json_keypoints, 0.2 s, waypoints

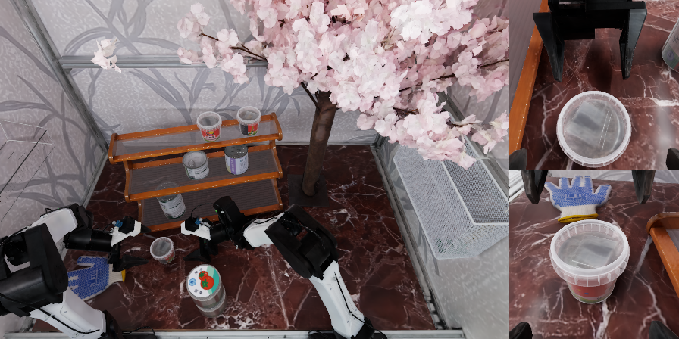R 274 152 47, -17 92 -36, 98 17 -2, 84. L 252 266 96, 13 -83 -55, -99 -16 0, 93. Camera -112 -58 887, 63 0 -77, -1 -100 0
{"right": {"points": [293.9, 41.8, 90.0, 222.7, 143.1, 48.1, 324.9, 161.1, 46.2]}, "left": {"points": [236.2, 365.4, 161.5, 196.2, 257.1, 96.2, 308.1, 275.2, 95.9]}}

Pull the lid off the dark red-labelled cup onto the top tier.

{"right": {"points": [288.1, 77.8, 79.1, 219.1, 180.5, 38.1, 319.7, 197.1, 36.9]}, "left": {"points": [236.2, 365.2, 161.6, 196.3, 256.9, 96.2, 307.9, 274.9, 95.9]}}
